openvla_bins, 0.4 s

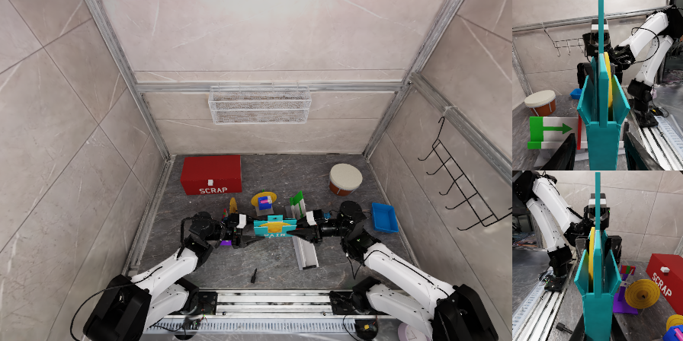R 111 189 680, -100 5 4, -2 -82 57, 17. L 13 193 684, 100 -4 -3, 2 83 -56, 47. Camera 901, 0 -64 -77

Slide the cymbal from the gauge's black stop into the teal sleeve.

127 129 128 126 128 127 0 112 134 125 127 134 136 130
